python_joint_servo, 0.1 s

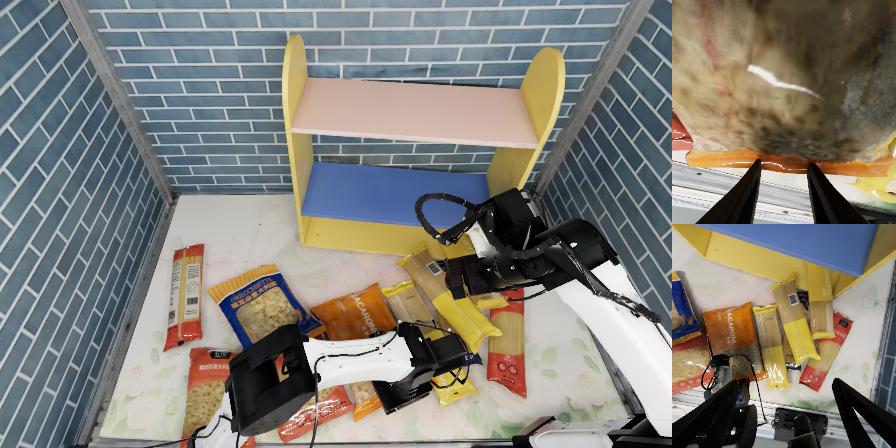R joints 27 78 94 -82 8 14, 259 -196 277, 41 7 -91, 18 -98 1, 92. L joints -72 119 88 -58 1 -94, 122 -67 32, 0 -1 -100, 37 -93 1, 46. Camera -114 59 882, 64 0 -77, -1 -100 -1
right.servo_j([0.470, 1.354, 1.634, -1.424, 0.134, 0.247])
right.gripper.move(0.092)
left.servo_j([-1.248, 2.071, 1.535, -1.019, 0.014, -1.639])
left.gripper.move(0.046)

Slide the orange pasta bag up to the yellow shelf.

left.servo_j([-1.247, 2.099, 1.522, -0.994, 0.011, -1.639])
left.gripper.move(0.045)
